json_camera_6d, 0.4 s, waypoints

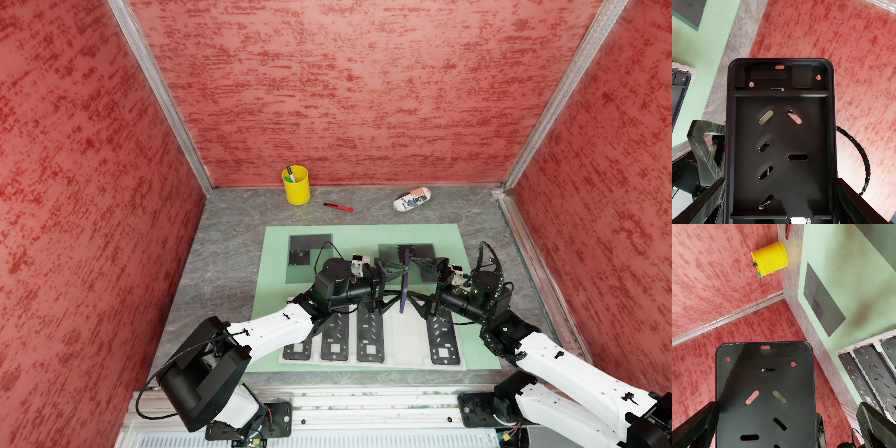R 189 135 770, -75 -31 58, -1 89 46, 94. L 153 137 733, 95 -12 27, 3 -87 -49, 74. Camera 883, -2 -61 -79
{"right": {"position": [0.189, 0.135, 0.770], "rotation": [0.662, -0.339, 0.669, -0.013, 0.887, 0.462], "gripper": 0.094}, "left": {"position": [0.153, 0.137, 0.733], "rotation": [-0.295, -0.478, 0.827, 0.026, -0.869, -0.493], "gripper": 0.074}}

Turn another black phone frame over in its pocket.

{"right": {"position": [0.185, 0.122, 0.763], "rotation": [0.661, -0.350, 0.664, -0.032, 0.871, 0.491], "gripper": 0.094}, "left": {"position": [0.152, 0.136, 0.733], "rotation": [-0.299, -0.478, 0.826, 0.024, -0.869, -0.494], "gripper": 0.068}}
